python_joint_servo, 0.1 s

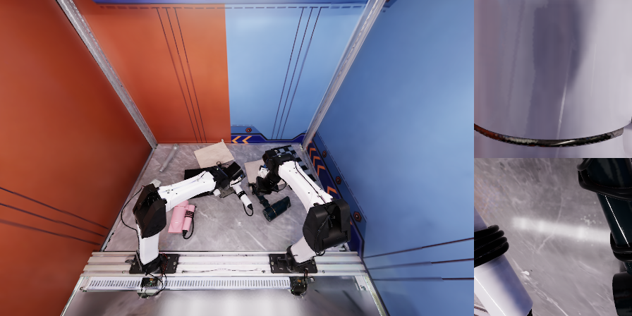R joints 15 95 80 -75 -21 14, 269 -172 142, -8 34 -94, 1 -94 -34, 0. L joints -49 116 96 -55 -21 16, 337 8 96, 42 5 -90, -79 -46 -40, 65. Camera -54 -64 793, 65 0 -76, 0 -100 -1
right.servo_j([0.262, 1.654, 1.400, -1.310, -0.361, 0.243])
right.gripper.move(0.000)
left.servo_j([-0.857, 2.032, 1.679, -0.957, -0.360, 0.272])
left.gripper.move(0.065)

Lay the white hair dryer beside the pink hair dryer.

left.servo_j([-0.904, 1.957, 1.646, -1.067, -0.485, -0.055])
left.gripper.move(0.024)
